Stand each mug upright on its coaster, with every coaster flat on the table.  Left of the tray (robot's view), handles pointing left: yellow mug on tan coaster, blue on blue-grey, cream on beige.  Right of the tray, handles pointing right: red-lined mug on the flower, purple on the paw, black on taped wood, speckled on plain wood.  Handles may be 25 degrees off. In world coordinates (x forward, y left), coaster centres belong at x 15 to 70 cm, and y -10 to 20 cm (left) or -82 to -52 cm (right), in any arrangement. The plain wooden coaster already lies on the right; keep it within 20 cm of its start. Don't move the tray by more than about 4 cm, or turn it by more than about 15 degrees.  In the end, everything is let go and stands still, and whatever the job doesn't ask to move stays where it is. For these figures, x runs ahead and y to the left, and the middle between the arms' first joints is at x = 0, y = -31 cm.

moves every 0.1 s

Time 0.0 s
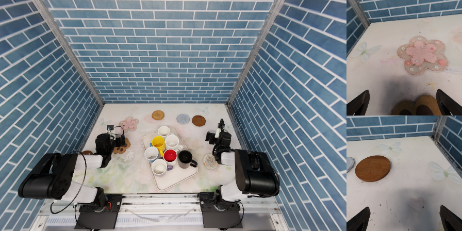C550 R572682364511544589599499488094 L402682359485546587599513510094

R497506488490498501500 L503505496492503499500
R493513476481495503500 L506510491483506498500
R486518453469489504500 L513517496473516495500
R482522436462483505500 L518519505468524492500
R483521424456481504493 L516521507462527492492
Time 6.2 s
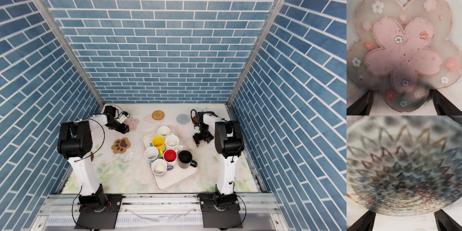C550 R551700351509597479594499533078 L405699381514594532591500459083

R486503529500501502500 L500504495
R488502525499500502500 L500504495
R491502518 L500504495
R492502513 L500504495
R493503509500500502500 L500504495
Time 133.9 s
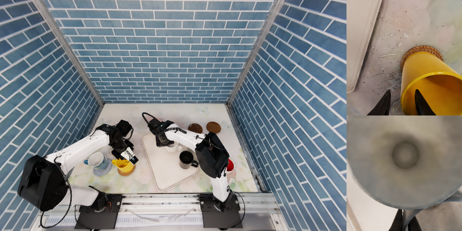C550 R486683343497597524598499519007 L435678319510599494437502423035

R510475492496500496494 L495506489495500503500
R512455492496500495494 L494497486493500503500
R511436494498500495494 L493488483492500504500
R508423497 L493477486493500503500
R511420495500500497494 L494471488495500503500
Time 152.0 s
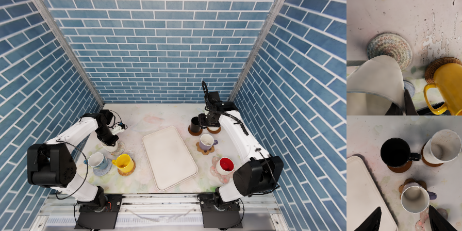C550 R549646355502591541600500495068 L408676336500600495590497456006

R545494426501520497525 L502488517504447503495
R544495422497518497515 L503486517504448503495
R540495419492512498513 L505485514502448503495
R535496418488507499505 L506485512501449502495
R527501432488503499500 L507486514501454502495
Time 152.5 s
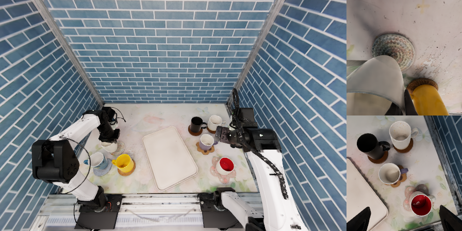C550 R567631325514585551596501473092 L410675340500600496599500515006

R520502447488498501500 L508488516502459501495
R513507473492499501500 L507496514503477501495
R511511491496502502500 L505502511503494500495
R504518503495500502500 L503501508
R500521507493499503500 L502500507502502501495
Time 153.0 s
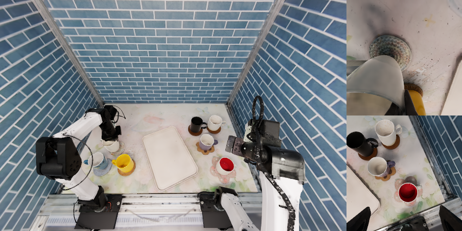C550 R574627312519583552595499467092 L411675343502600497593500536006

R499521510493498503500 L501499504
R499519511493498503500 L501499503
R498519511493498503500 L501498503
R498519510493498503500 L501497502
R499516509494498503500 L500497502
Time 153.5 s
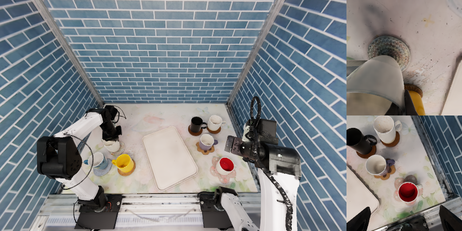C550 R574630314517585549595499468092 L412676343502600497593500536006

R499510506496498502500 L499497502
R499503503 L498497502
L498497502
L498497502
L499497502
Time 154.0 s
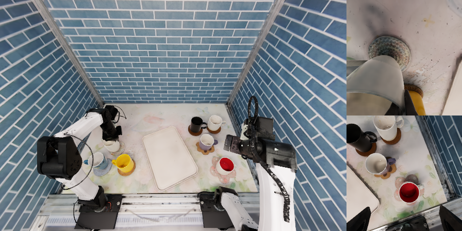C550 R574632315516587547595500469092 L412675343501600497594500535006

L499497502
L500498502
hold
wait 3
L501506505502500500495
L501512510503500499495
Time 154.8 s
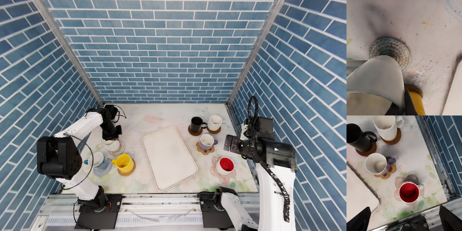C550 R574632315516587547595500469092 L412675345500600498594500535006

L501515507
L501517502500500500495
L500514495498500500530
L500511491496500500530
L500510491497500500522
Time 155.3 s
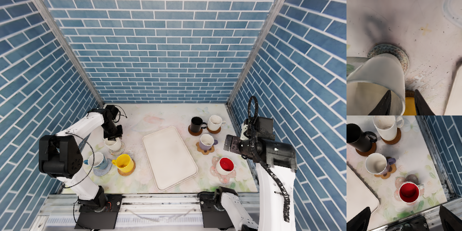C550 R574632315516587547595500469092 L412677347500600501594500535034

L501510491497500499500
L501508490496500499500
L501506490496500499500
L501497486494500499500
L501488482492500499500
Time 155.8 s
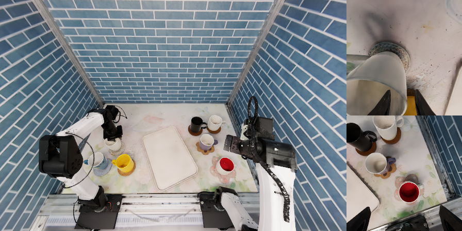C550 R574632315516587547595499469092 L411677345499600498594501535035

L501477484493500499500
L501470487495500499500
L500469490498502499506
L498470491500504500506
L489467499511513503540
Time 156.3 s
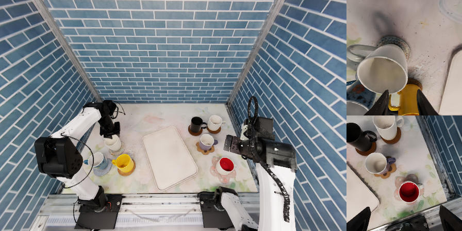C550 R574632315516587547595499469092 L411666345498600497595502532048

L481462507523522506540
L484475501520515504536
L489495494512505500516
L496510495503500499508
L499516498
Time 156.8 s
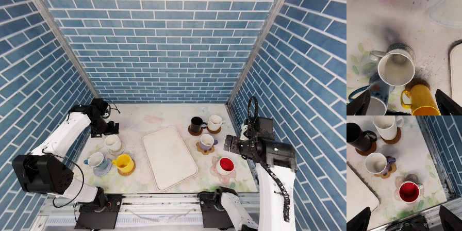C550 R574632315516587547595499469092 L407658343495599514598502520092

L500510501
L500509502
L500509500
L500509500
L500507500
